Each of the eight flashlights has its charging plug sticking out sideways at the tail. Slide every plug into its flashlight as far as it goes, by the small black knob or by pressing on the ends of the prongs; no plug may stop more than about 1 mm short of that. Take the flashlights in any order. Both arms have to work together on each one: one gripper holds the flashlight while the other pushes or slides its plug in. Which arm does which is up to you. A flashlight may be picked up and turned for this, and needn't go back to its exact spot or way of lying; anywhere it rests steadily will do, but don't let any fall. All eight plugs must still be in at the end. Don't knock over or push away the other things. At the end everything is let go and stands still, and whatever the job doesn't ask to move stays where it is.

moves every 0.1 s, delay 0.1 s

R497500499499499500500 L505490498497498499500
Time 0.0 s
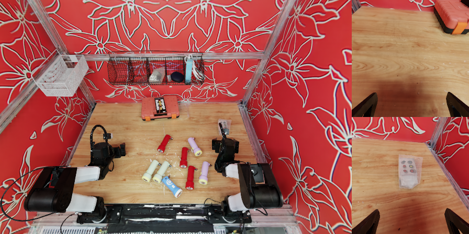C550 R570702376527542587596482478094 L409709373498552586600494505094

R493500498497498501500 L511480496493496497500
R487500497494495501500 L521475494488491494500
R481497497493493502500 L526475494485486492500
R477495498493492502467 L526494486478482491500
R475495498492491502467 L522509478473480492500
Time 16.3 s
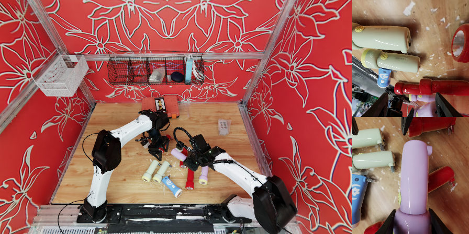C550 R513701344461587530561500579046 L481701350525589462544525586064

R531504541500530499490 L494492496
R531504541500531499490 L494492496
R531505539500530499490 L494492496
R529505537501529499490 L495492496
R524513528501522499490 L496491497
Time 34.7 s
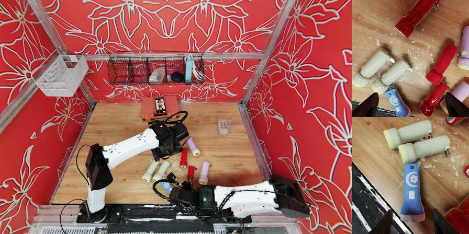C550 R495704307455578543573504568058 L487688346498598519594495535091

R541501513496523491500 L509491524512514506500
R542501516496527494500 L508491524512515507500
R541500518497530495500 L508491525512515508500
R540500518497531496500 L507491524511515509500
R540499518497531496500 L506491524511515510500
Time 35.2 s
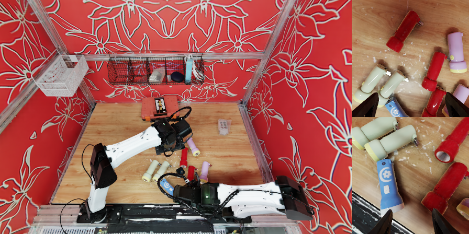C550 R507704311472582549588502547058 L490685353497595531598497520091

R540499518497531497500 L505491523510515511500
R540499518497531497500 L504491523510515511500
R540499517497531497500 L504490523509515511500
R538498515497529496500 L503491523509515511500
R535498512498526496500 L503492522508513511500
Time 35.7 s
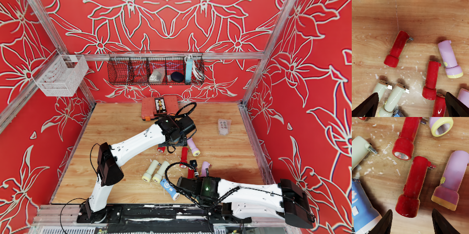C550 R519704318491585552599504511058 L494681360495591540600504504091

R530499509498521496500 L502494518507511510500
R528500507498518495500 L501495516506510509500
R525499506498515495500 L500496514505508508500
R522499504498513495500 L500496514505507507500
R519498503498511496500 L500496514504506506500
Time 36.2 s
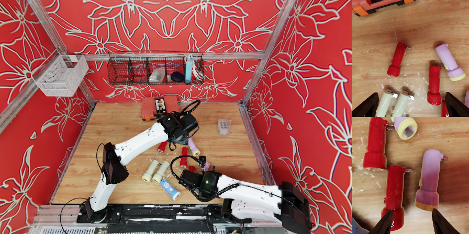C550 R526705322504586551599503487058 L495679364493589546599512491091

R518498503498510496500 L499497513504505506500
R516498502498508496500 L499498512504504505500
R516498501498508495500 L499498511504503505500
R516499501498508495500 L499498511504504504500
R515499500498507495500 L499499511504503503500
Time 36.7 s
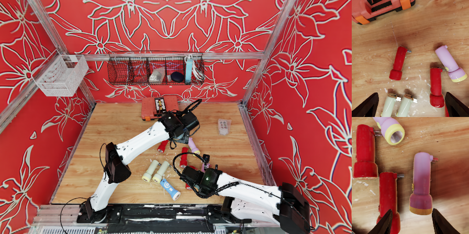C550 R530704324509586550597503477058 L496678366492588548598516486091

R513498499498505496500 L499500510503502503500
R511498498498503496500 L499500509503501502500
R510498498498503496500 L500500509503500502500
R509498498499502496500 L499500508503500502500
R509498498499502496500 L499500508503500502500
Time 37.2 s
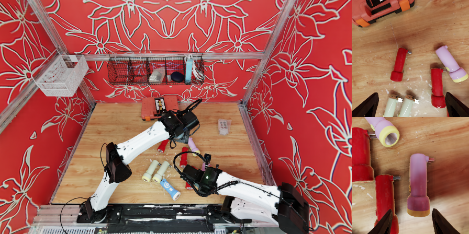C550 R531705324511587549596503473058 L496678367492587548597518484091

R508498498499502496500 L499500506503500501500
R507499499499501497500 L500500505
R505499500 L501500503
R503500500
hold
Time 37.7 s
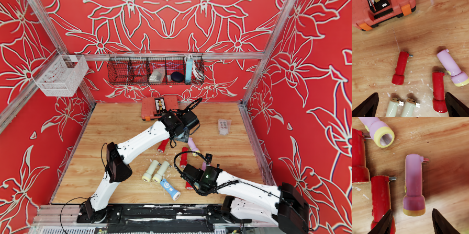C550 R533704324514587547596500471058 L496678369491586551597519485091

hold
hold
hold
hold
L500498499
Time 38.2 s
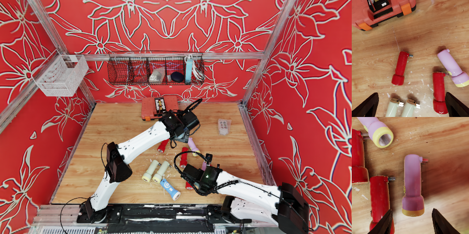C550 R533704324515587548596500471058 L496678369491586550597520485091

L500498499
L500498499
L500498500
R502511500 L500498500
R503521500 L500498500
R504536500 L500498500
R502544500 L500498500
R498537502 L500498500
R495526504502501503500 L500498500
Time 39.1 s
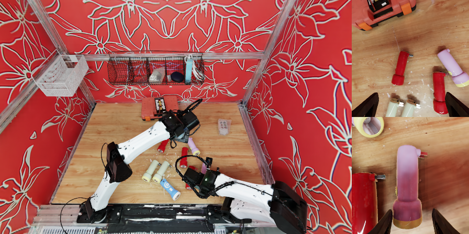C550 R535714323517587546596496472058 L496679369491586550597520485091

R493517505502501504500 L500498500
R495511504502501503500 L500498499
R498508502 L500498499
R500506501 L500498499
R501505500 L500498499
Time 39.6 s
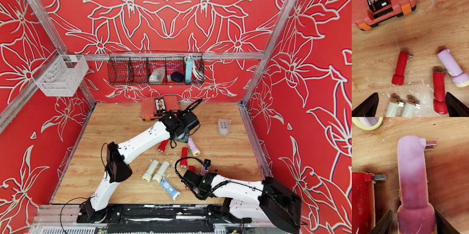C550 R533719324514587548596499472058 L496679369491586550597520485091

R502505499500501500471 L500498499
R503505499499501499471 L500498499
R503504499499500499484
R502504498499500499484
R502504498499500500484
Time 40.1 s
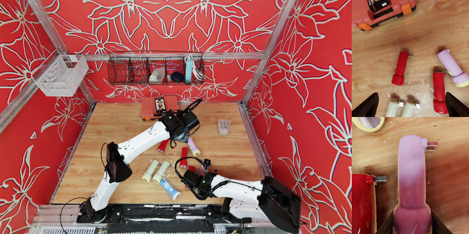C550 R533719324514586549596500472045 L496678369491586551597519485091

R503492497
R502480497
R499465498
R493452502501500500490
R490449504
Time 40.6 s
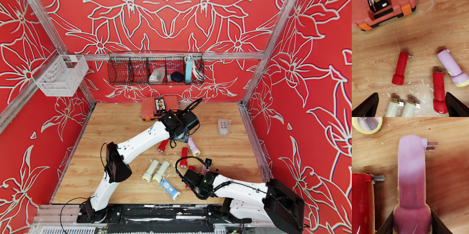C550 R534714324515586548596499472045 L495678369491586551597519485091

R485455506507500498490
R480461508511500496490
R474462512515501494490
R481469513514502496490
R477469517517503498490
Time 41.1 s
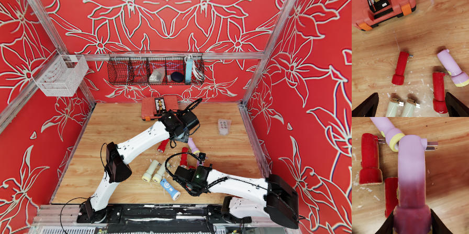C550 R526703326516583553597498474045 L496678369491586551597519485091

R474470519519503497490
R466469521521502496490
R461471524524501497490
R461474524525501497490
R464477523524501497490
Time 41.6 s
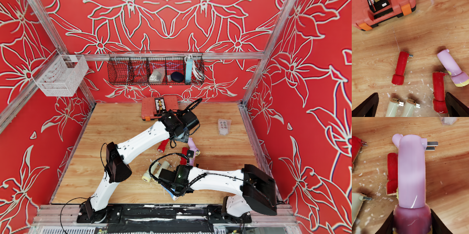C550 R515697331522572566596496472045 L496678369491586551597519485091

R460482523525501498490 L500501499
R460484522525500499490 L500500498
R460487521524500500490 L500500497
R470485516520499501490 L500499498
R474485514518499502490 L500498492
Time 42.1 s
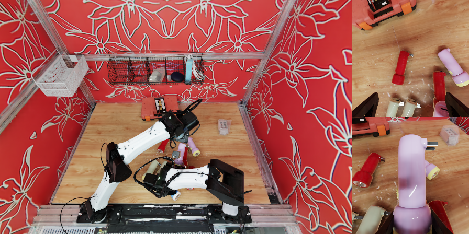C550 R501698339528552580595494470045 L495679369490586550597520484091

R476485511516499501490 L501497487
R475487510515499501490 L502495483
R477489508513498501490 L504494484
R482488506512498500490 L503495488502499498500
R483487506511498501490 L502496492502498498500
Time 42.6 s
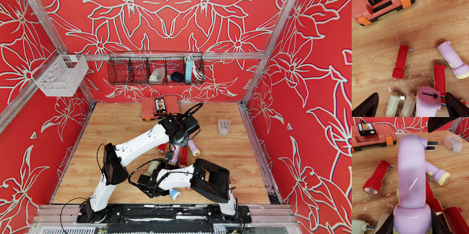C550 R494699343529542586595496470045 L495679363490587549596521483091

R482487506511498501490 L501497493
R486487504509498501490 L502497495
R486487503509498501490 L502496494
R485487503508498501490 L502496494
R485487503508498501490 L501496494
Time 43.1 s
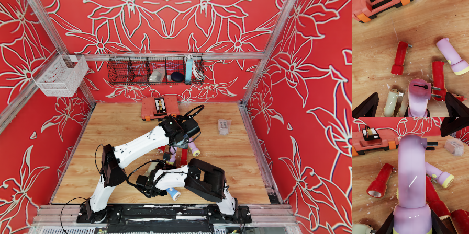C550 R492700345529537588595497469045 L495679361490587549597520484091

R488487502507498500490 L501496497
R491487501506498500490 L501496499
R491486500506498500490 L501496501
R491487500506498500490 L501496501
R491487500505498500490 L501496501
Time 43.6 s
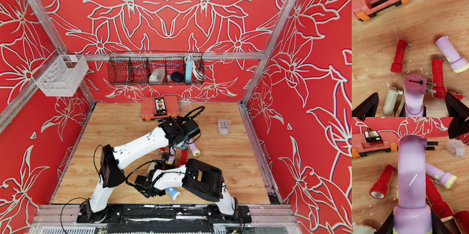C550 R490700345529535589595498469045 L495679359491587549597520484091

R494489499504498500490 L501496501
R498492500 L501496501
R501496500 L500497501
R501497500 L500497501
R500498500 L500498501
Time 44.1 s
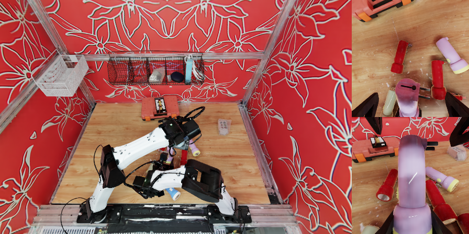C550 R488697345528531591596499471045 L495679359490586550597520485091

hold
hold
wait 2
L500503499498504496500
L501507498497508491500
L501509498495510488500
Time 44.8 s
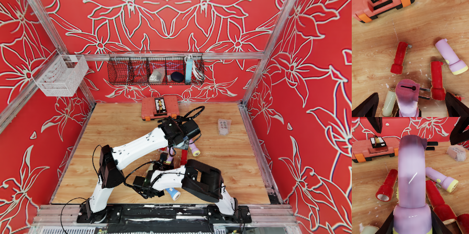C550 R489697345528531591596499471045 L495679359492586551597518484091

L505509501495512485500
L508511506496510486500
L509515507497509489500
L511513506497508492500
L509512505498506495500
